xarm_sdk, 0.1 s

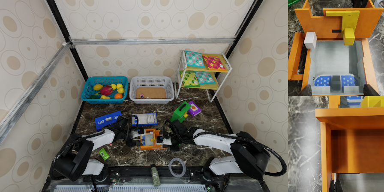R 152 -69 36, -3 54 -84, 100 4 0, 1. L 192 82 59, 2 -78 -63, -100 -3 0, 65. Camera -122 65 875, 64 0 -77, 0 -100 0
right.set_servo_cartesian([152.4, -69.4, 35.8, -179.7, -32.7, 92.4])
right.set_gripper_position(10)
left.set_servo_cartesian([191.7, 82.2, 59.1, -180.0, -51.0, -88.5])
left.set_gripper_position(590)

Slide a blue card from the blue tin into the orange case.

right.set_servo_cartesian([152.7, -60.6, 34.2, -180.0, -32.8, 92.7])
right.set_gripper_position(0)
left.set_servo_cartesian([189.6, 85.4, 54.4, -181.1, -49.5, -87.1])
left.set_gripper_position(601)
